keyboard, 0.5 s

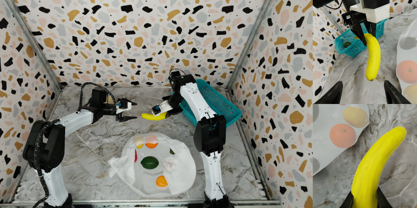R 54 740 538, -39 92 -4, -51 -18 84, 29. L -98 713 538, 94 29 17, 4 41 -91, 65. Camera 888, 1 77 63, 100 -1 0

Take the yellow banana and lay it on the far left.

R> a2 r1 s1 x14 L> d1 x1
